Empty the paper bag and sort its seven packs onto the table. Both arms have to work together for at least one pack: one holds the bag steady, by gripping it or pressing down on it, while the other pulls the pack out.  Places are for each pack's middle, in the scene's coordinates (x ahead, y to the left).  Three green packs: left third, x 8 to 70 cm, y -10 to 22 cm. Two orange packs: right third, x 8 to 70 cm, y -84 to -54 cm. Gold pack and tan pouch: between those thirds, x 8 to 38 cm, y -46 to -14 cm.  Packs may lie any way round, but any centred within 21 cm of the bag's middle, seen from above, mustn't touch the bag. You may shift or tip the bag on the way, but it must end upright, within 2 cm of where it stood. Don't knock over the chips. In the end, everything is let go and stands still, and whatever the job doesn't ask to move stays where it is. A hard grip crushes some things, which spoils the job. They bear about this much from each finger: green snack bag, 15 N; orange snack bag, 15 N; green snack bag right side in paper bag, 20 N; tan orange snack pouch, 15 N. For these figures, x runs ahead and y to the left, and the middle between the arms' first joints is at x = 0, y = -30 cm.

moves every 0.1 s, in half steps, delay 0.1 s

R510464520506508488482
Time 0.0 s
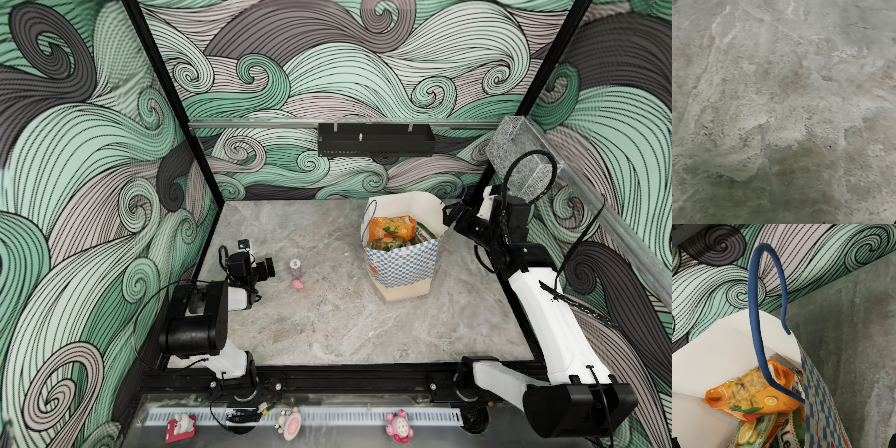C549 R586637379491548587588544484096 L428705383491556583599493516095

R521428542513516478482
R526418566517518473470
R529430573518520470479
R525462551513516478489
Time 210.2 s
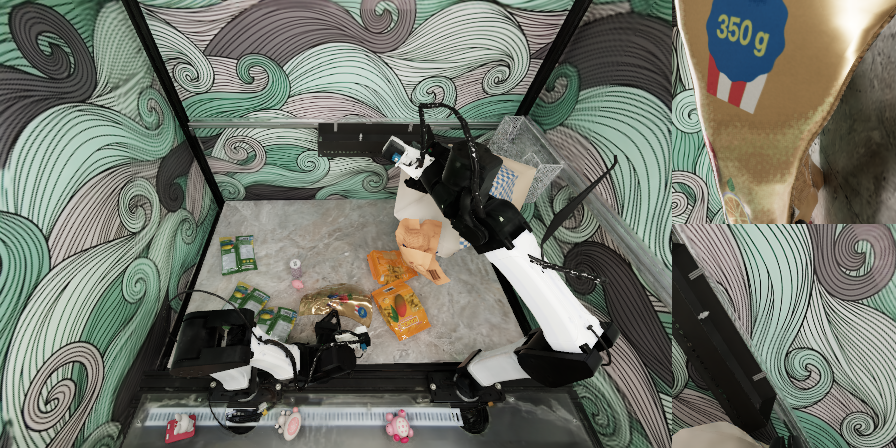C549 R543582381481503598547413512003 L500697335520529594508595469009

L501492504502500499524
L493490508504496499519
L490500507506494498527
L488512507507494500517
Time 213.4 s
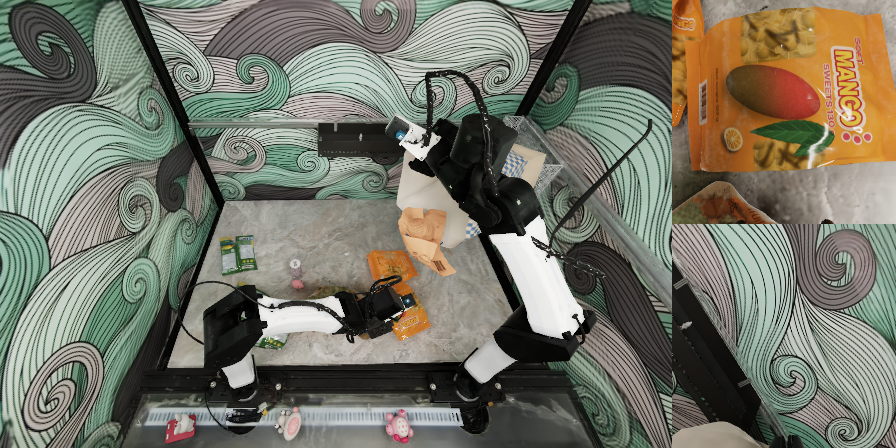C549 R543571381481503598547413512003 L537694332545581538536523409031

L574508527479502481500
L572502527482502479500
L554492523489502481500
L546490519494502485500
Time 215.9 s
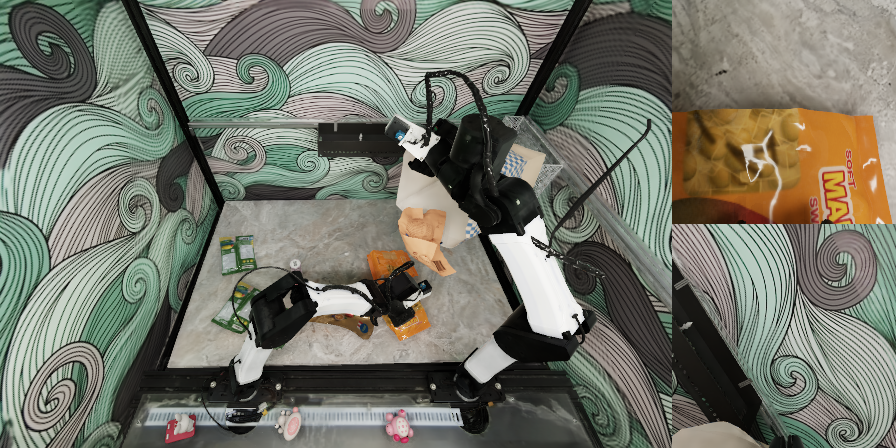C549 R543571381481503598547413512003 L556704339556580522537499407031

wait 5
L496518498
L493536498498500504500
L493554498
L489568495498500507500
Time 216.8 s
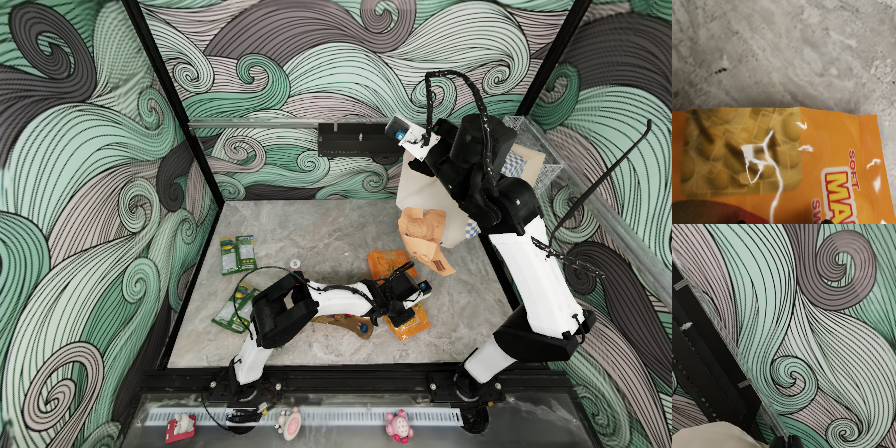C549 R543571381481503598547413512003 L557705339555581522537499407031

L485574493498500507500
L476588490495500514500
L483592483493500515500
L488596474491502519500
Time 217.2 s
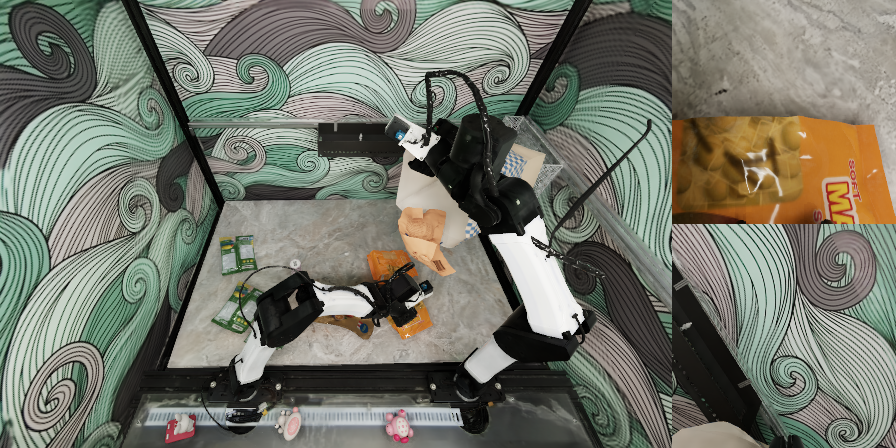C549 R543571381481503598547413512003 L560706341560576524537500407031

L500594466491502519500
L506592461490502520500
L519592451490506517500
L530590443489508513500
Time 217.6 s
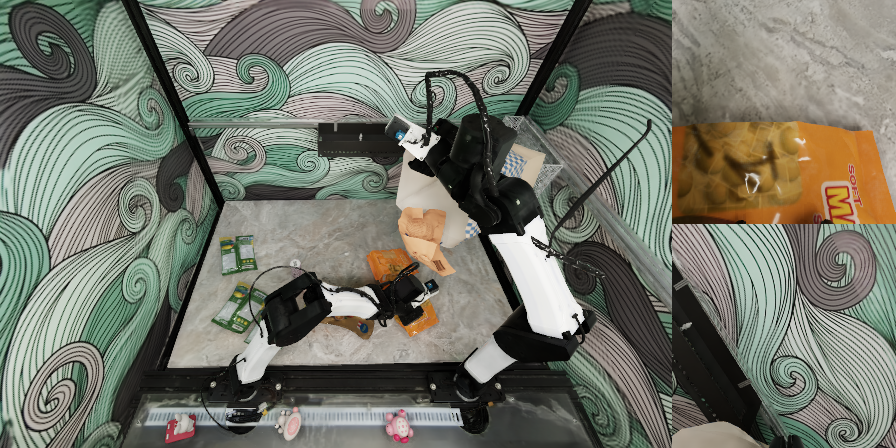C549 R543571381481503598547413512003 L567706343564572528538503408031

L542590439490510507500
L550590439490512503500
L529590442488512507500
L532590442488512507500
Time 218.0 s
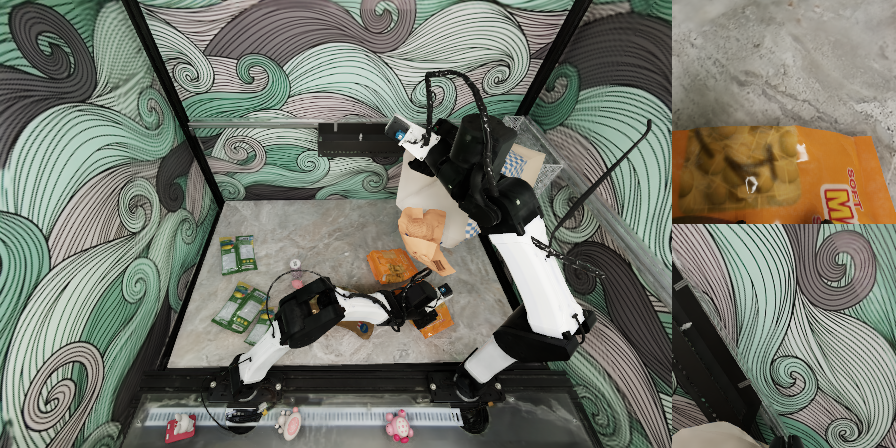C549 R543571381481503598547413512003 L579706341571564530536504407031

L539592445489512505500
L530592446489512508500
L536594444489514508500
L539596445490514507500
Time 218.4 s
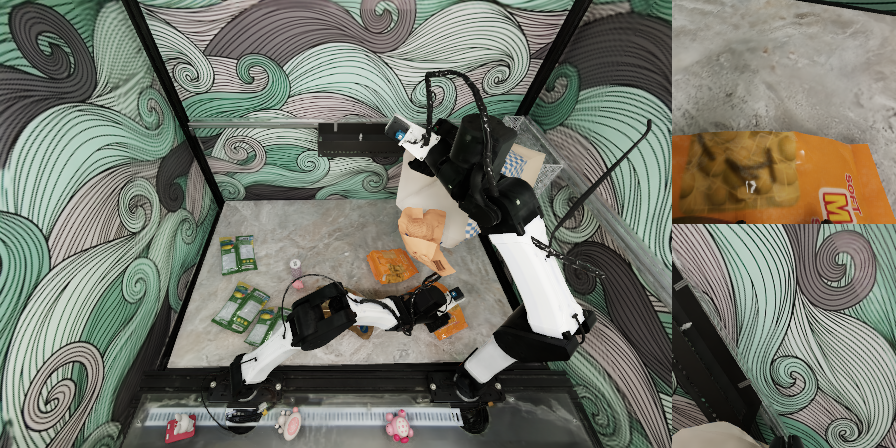C549 R543571381481503598547413512003 L589706340577556530534503406031

L531596448490512510500
L530598446488512511500
L524600448488512514500
L525600450488512514500
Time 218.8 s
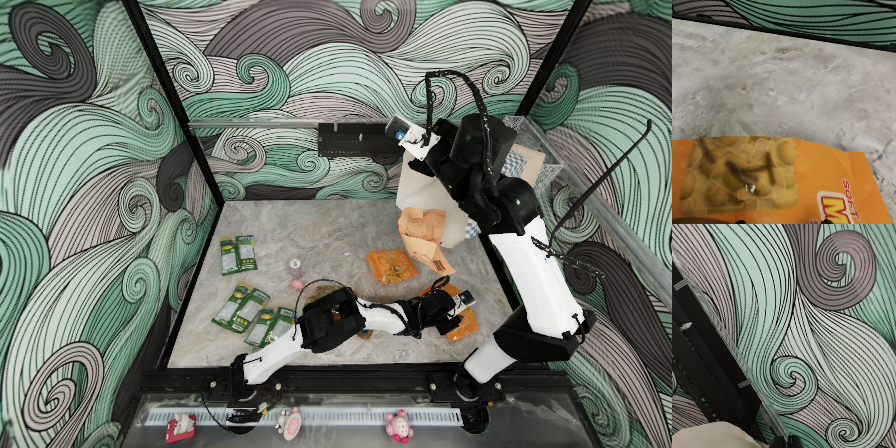C549 R543571381481503598547413512003 L598706338583548529532503405031

L509600451486512518500
L502602452487510519500
L500602453487510522500
L502602452487510519500
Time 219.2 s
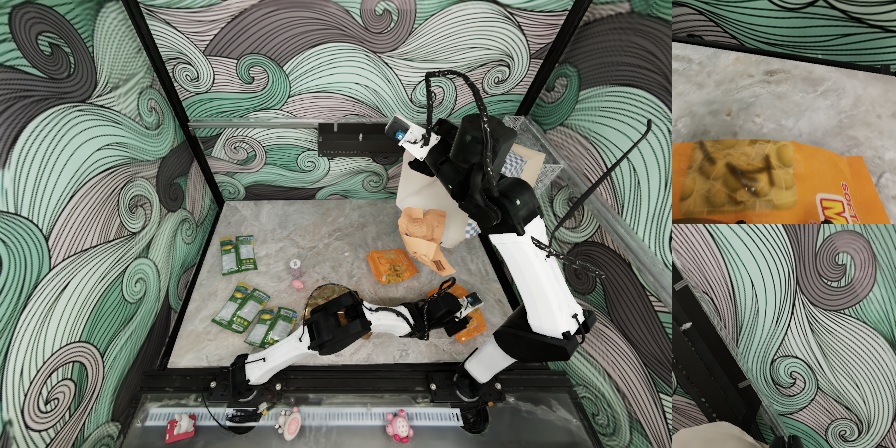C549 R543571381481503598547413512003 L604706338585544529530503405031

L500602453487510522500
L497604452487510522500
L496604454487510522500
L494604455487510522500
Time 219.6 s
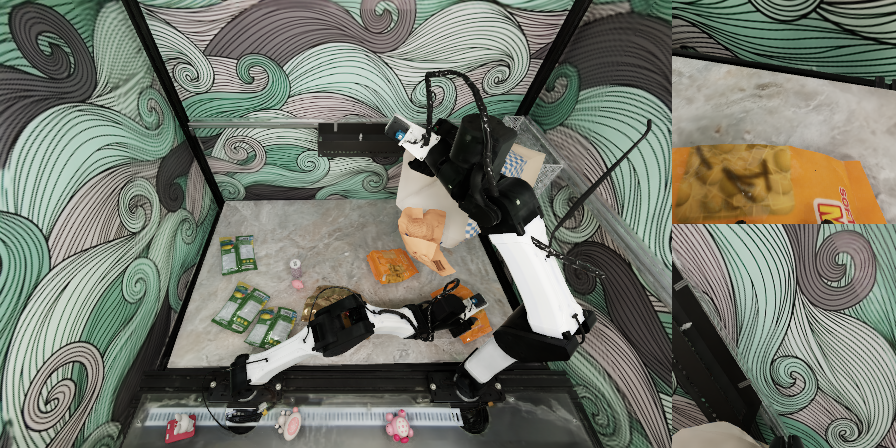C549 R543571381481503598547413512003 L608706337587541528530503405031

L494604458487510522500
L489602458488510524500
L485604459486510525500
L479602461487508527500
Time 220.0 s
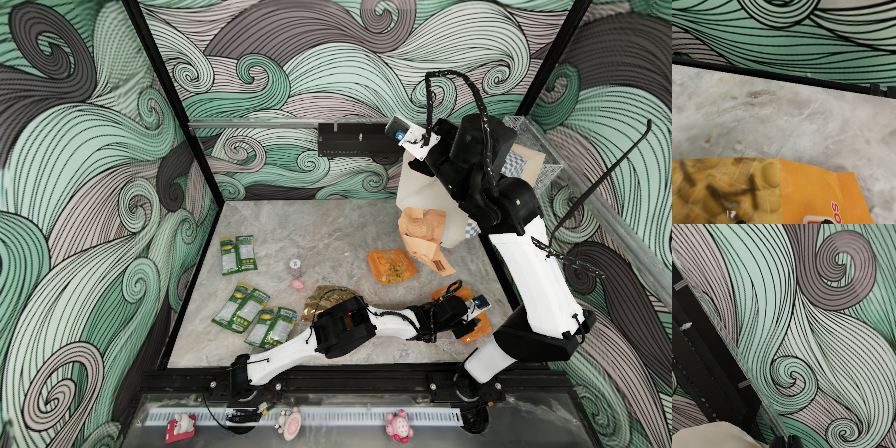C549 R543571381481503598547413512003 L610706336588540528529502404031

L479604461487508527500
L500500500500500500500
hold
hold
hold
L499504498
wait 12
L498522494496502505500
L495542489493506510500
L495556479491508514500
L494570472489510518500
L497570455489508518500
L500570438490508520500
L499568424490506520500
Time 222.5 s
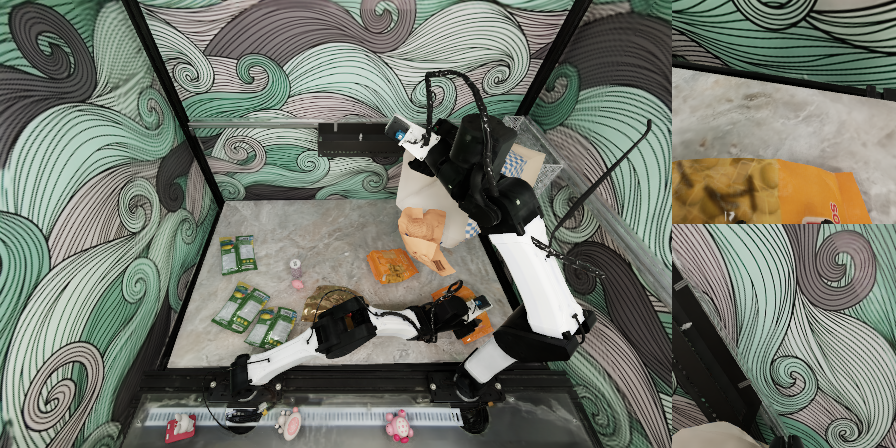C549 R543571381481503598547413512003 L611706336588539527528502404031

L502570412490506520500
L497550425490506517500
L491526450491504511500
L483502480493500508500
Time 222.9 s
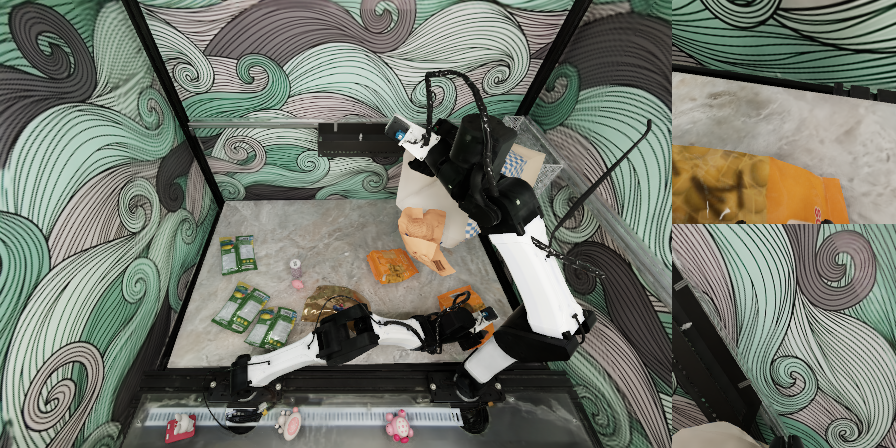C549 R543571381481503598547413512003 L613707327589539524526502403031

L478478497495498504500
L454470511496498505500
L433462527496496505500
L429454535
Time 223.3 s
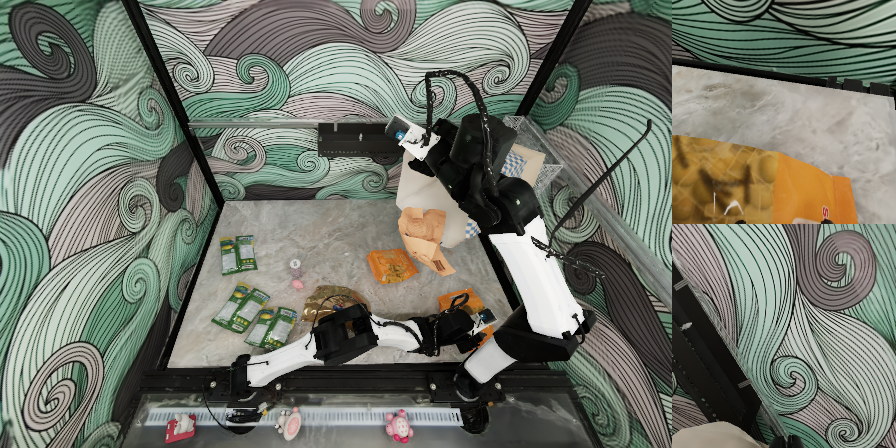C549 R543571381481503598547413512003 L610707325588542524526501403031

L430440546499494496500
L428432555501494492500
L425426560502492489500
L448424551505494486500
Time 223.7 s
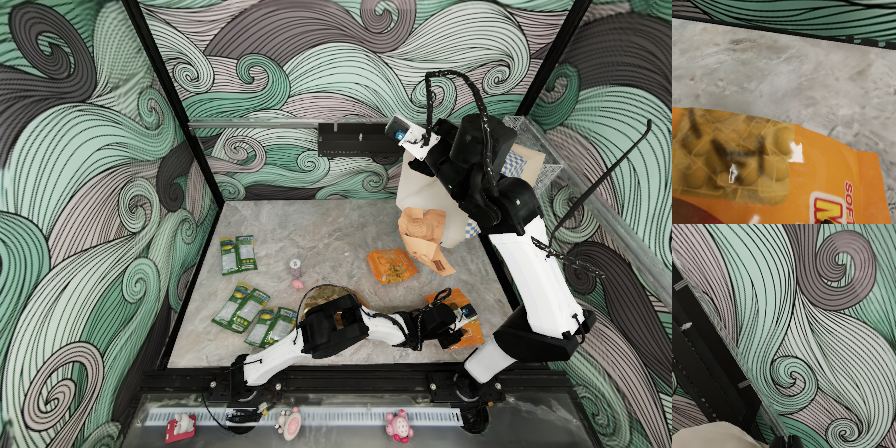C549 R543571381481503598547413512003 L597709329585548523527499404031

L451422551505494486505
L448420551506494488505
L435416553506496488500
L449414549506494488500
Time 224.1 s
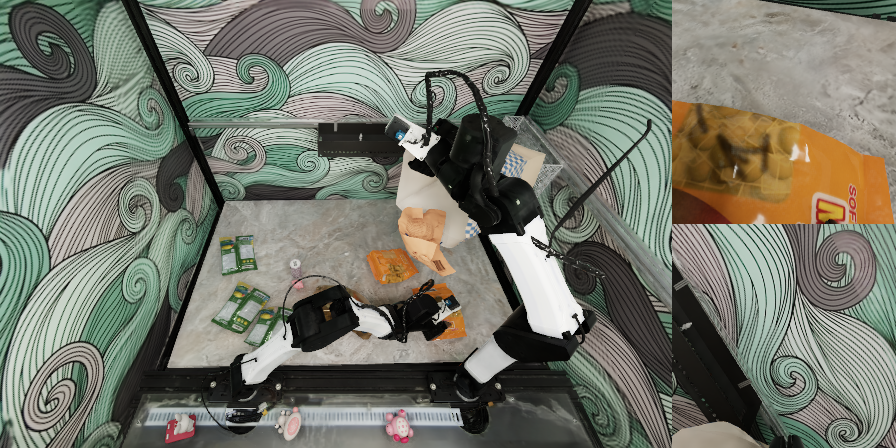C549 R543571381481503598547413512003 L586709335583551524529498404035

L450414554508494487508
L449414552508496487508
L436414552507496490505
L453414547508496487500
